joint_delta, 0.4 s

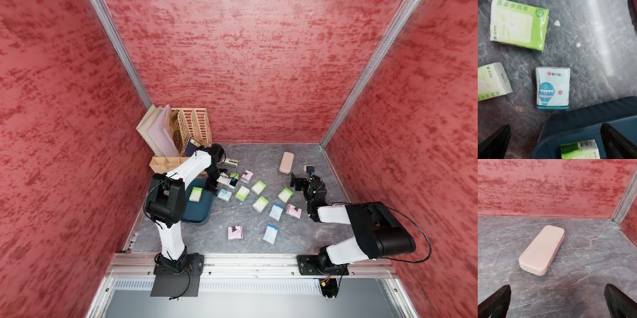R joints 7 91 21 54 10 0, 395 -289 117, 96 -7 -27, -5 -100 8, 90. L joints -19 112 92 -71 12 92, 328 153 103, -11 -18 -98, -93 36 4, 88. Camera -50 58 797, 63 -1 -77, 0 -100 1

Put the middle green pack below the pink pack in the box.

L421587596502517491501
